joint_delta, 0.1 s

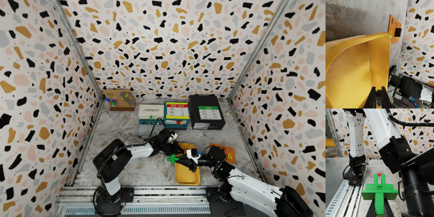R joints 41 52 14 34 -46 -3, 127 -29 211, 4 100 -5, 100 -4 0, 11. L joints -47 101 49 11 37 -64, 218 -77 92, -2 -85 -52, 0 -52 85, 9. Camera -100 59 905, 63 -2 -78, -1 -100 2

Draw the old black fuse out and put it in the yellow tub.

R500500500500500500495 L485527530515453494494
